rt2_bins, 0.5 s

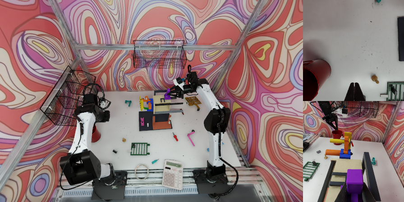R 451 -68 285, -4 97 -22, 100 6 7, 18. L 309 347 201, 40 -5 -92, 0 -100 5, 0. Camera -123 65 890, 64 -2 -77, -2 -100 1

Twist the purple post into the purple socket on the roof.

0 129 128 129 128 128 129 255 128 128 128 128 128 128 255
